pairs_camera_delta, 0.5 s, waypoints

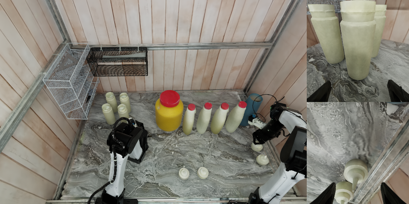R 581 205 917, 3 63 78, 91 -34 25, 73. L -145 143 1026, -49 -54 68, 87 -39 31, 90. Camera 911, -3 -66 -75

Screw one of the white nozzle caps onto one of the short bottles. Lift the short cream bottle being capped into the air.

R: position x=+3 y=+7 z=-2 rotation rx=-2.0 ry=+0.4 rz=-0.2 grip=+1 | L: grip=-1
